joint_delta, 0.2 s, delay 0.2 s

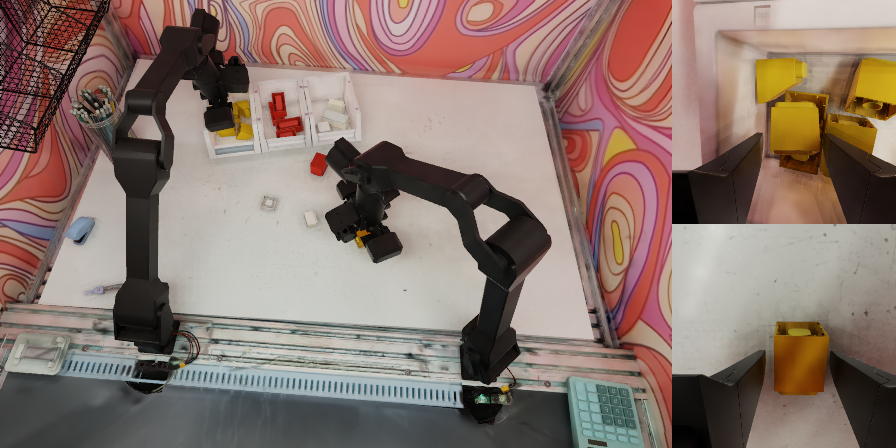R joints 43 107 73 -57 0 -74, 243 -79 30, -1 0 -100, 89 46 -1, 43. L joints -2 140 130 -63 3 72, 544 278 57, 29 -7 -95, -93 -27 -26, 39. Camera -159 -29 811, 47 2 -88, 8 -100 2

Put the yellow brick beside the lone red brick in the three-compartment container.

R479484546455502501501 L482453486496500480511
